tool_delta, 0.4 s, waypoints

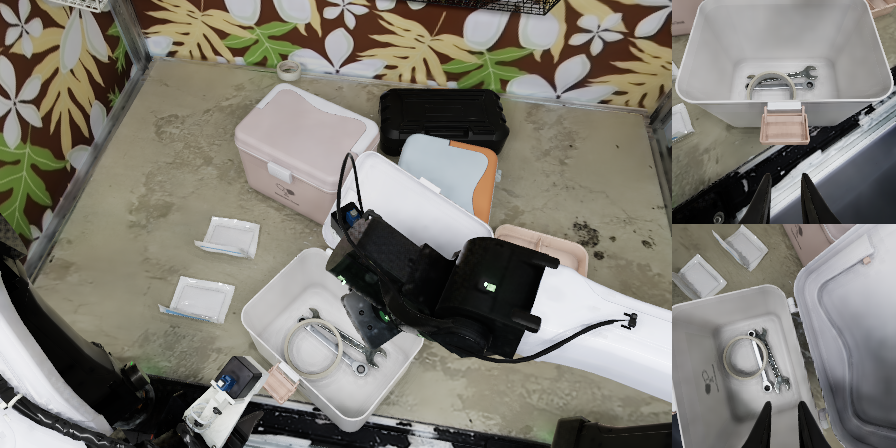R 44 560 245, -25 86 44, 83 -4 55, 23. L -105 611 116, 46 71 54, 76 0 -65, 23. Camera 755, 0 85 53, 100 0 0

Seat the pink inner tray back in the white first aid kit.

R417610442493496559501 L500500500500500500501
